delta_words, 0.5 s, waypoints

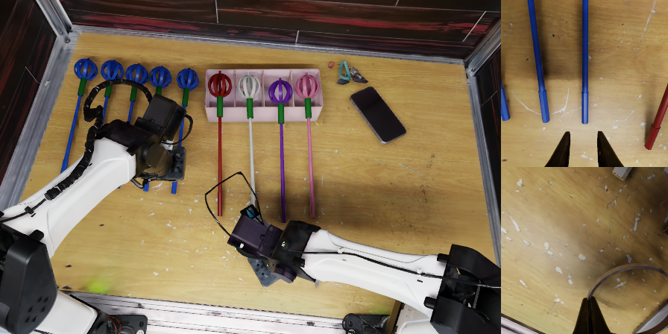R 60 810 139, -7 99 12, 86 0 52, 3. L -167 755 327, 1 96 27, 100 0 -4, 26. Camera 846, 2 92 40, 100 -2 0

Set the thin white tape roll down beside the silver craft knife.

R left 3 up 2 away 4 tipaway 1 cw 1 tipleft 1 close 3 L right 0 open 1
